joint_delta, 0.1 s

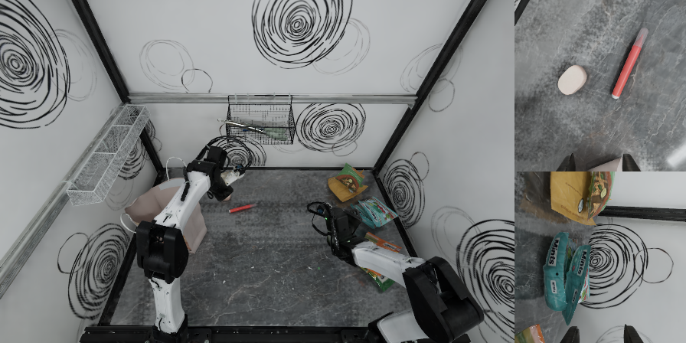R joints 21 88 39 14 56 -60, 379 -304 152, 73 -61 -32, 25 -20 95, 31. L joints -15 114 108 -61 0 38, 461 193 185, 38 -10 -92, -74 -63 -23, 34. Camera -75 64 892, 67 0 -74, 0 -100 1

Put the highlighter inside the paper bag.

R500500500500500500499 L484583580479539542501
